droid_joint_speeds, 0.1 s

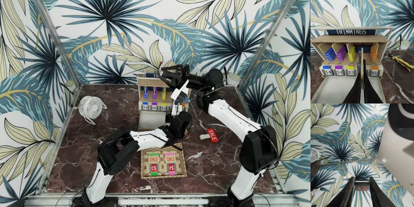R joints 23 104 88 47 -58 -64, 384 15 439, 9 96 26, -3 -26 97, 31. L joints -55 119 80 22 -52 -13, 424 -64 174, 97 -4 -22, -4 -100 0, 4. Camera -115 58 879, 62 -2 -78, -1 -100 2

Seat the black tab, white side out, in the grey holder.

[0.00, 0.00, 0.00, 0.00, 0.00, 0.00, 0.68, 0.04, 0.04, 0.02, 0.03, 0.04, 0.02, 0.99]
